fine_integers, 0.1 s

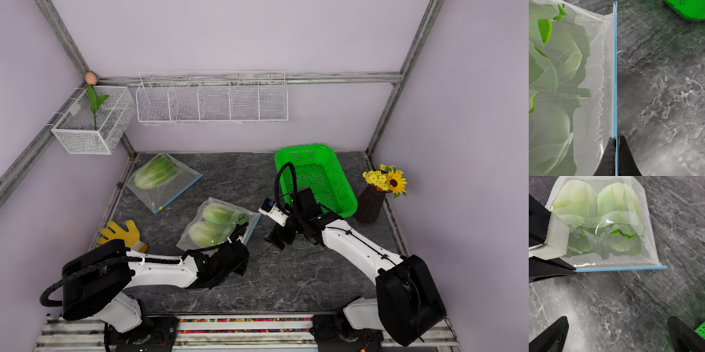R 275 -89 135, 30 63 -72, 90 -44 -1, 91. L 229 17 50, 63 -30 -71, -41 -91 3, 2. Camera -127 -65 894, 63 0 -77, -1 -100 -1
27486,-8889,13481,-22007,-13675,-8842,9116,22884,1722,4950,26949,-5570,10893,243

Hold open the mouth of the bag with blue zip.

27485,-8864,13504,-22014,-13664,-8829,9150,22970,2252,8682,26503,-5229,10377,0
